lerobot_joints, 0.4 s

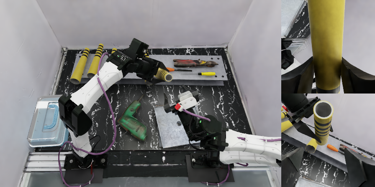R joints 76 45 33 29 54 -31, 200 -95 329, 92 36 18, 30 -91 31, 72. L joints -39 105 108 -52 20 -99, 314 -63 285, 28 -66 -69, 70 -35 62, 43. Camera -174 33 940, 51 1 -86, 0 -100 -1
{"right_j1.pos": 76.3, "right_j2.pos": 45.3, "right_j3.pos": 32.5, "right_j4.pos": 29.1, "right_j5.pos": 54.0, "right_j6.pos": -30.9, "right_grip.pos": 80, "left_j1.pos": -39.3, "left_j2.pos": 105.0, "left_j3.pos": 108.1, "left_j4.pos": -52.0, "left_j5.pos": 19.9, "left_j6.pos": -99.3, "left_grip.pos": 47}

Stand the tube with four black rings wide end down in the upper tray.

{"right_j1.pos": 76.3, "right_j2.pos": 45.1, "right_j3.pos": 32.5, "right_j4.pos": 29.0, "right_j5.pos": 54.0, "right_j6.pos": -30.9, "right_grip.pos": 80, "left_j1.pos": -39.7, "left_j2.pos": 103.7, "left_j3.pos": 106.9, "left_j4.pos": -50.0, "left_j5.pos": 21.8, "left_j6.pos": -99.2, "left_grip.pos": 0}
